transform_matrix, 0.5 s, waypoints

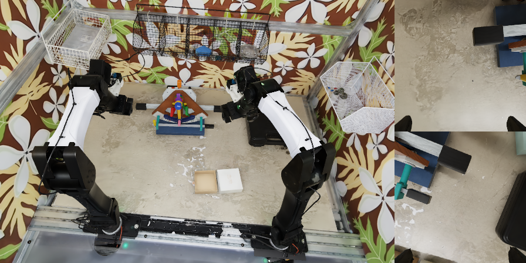R 397 -118 213, 36 17 -92, 43 -90 0, 89. L 372 329 220, 41 -2 -91, -4 -100 0, 90. Camera -158 2 876, 57 2 -82, 8 -100 3
right matrix: 0.826 0.432 0.361 0.397 0.397 -0.902 0.172 -0.118 0.400 0.001 -0.917 0.213; gripper: 0.089
left matrix: 0.912 -0.039 0.409 0.372 -0.035 -0.999 -0.016 0.329 0.410 0.000 -0.912 0.220; gripper: 0.090

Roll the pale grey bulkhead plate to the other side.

done
